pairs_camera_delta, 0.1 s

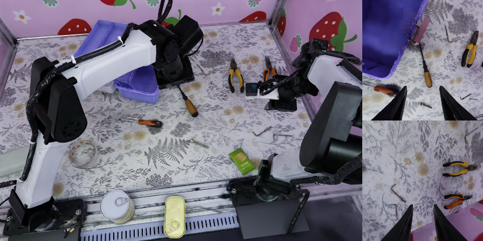R 272 -59 727, -22 22 95, 5 -97 24, 39. L -12 -123 732, 12 19 98, 96 -26 -7, 60. Camera 697, 0 -50 -86

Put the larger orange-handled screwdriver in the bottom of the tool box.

R: position x=+64 y=+71 z=-2 rotation rx=-15.7 ry=+11.6 rz=-3.1 grip=-1 | L: position x=+35 y=+41 z=+39 rotation rx=-4.2 ry=-8.5 rz=-10.2 grip=+1
